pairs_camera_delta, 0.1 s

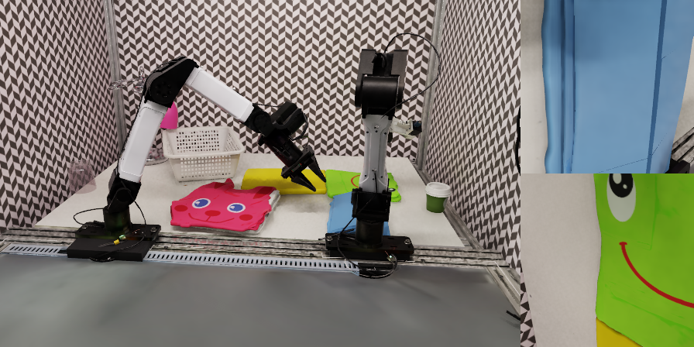R 341 -95 1329, 7 48 88, -9 88 -47, 27. L 154 25 1207, 70 69 17, 71 -63 -31, 31. Camera 541, 0 -94 -34

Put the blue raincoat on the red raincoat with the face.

R: position x=+3 y=-10 z=+1 rotation rx=+2.3 ry=+0.2 rz=-0.7 grip=+1 | L: position x=+23 y=+8 z=-9 rotation rx=-1.1 ry=+5.0 rz=-1.7 grip=-1
